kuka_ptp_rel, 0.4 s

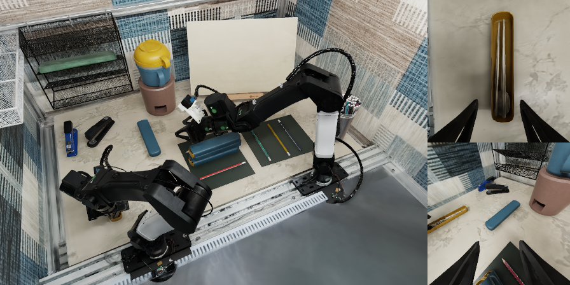R joints 53 101 56 21 5 6, 318 90 133, 60 67 -43, 72 -69 -8, 66. L joints 44 55 26 -42 18 45, 174 396 42, 43 0 -90, -8 -100 -4, 68. Camera -382 294 851, 61 -28 -74, -42 -91 0

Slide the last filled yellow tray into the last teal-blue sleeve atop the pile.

R: PTP_REL {A1 5.97, A2 13.90, A3 20.24, A4 -9.56, A5 19.30, A6 11.18}
R: GRIP(66.3)
